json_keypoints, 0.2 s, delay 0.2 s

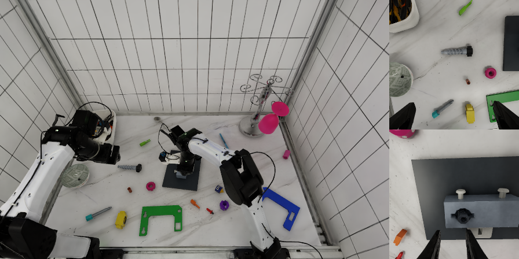R 337 -16 70, 2 14 -99, 99 -17 0, 32. L 304 274 231, 34 -4 -94, -13 -99 -1, 94. Camera -126 -65 893, 65 0 -76, 0 -100 -1
{"right": {"points": [333.7, -32.9, 188.8, 310.8, -11.4, 70.0, 362.6, -20.4, 70.0]}, "left": {"points": [263.6, 279.0, 344.4, 296.5, 218.0, 231.1, 311.4, 330.6, 231.8]}}

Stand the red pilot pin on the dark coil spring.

{"right": {"points": [282.9, -56.5, 200.5, 259.1, -40.9, 80.9, 309.1, -59.9, 80.4]}, "left": {"points": [263.5, 279.0, 344.4, 296.5, 218.1, 231.2, 311.3, 330.7, 231.9]}}
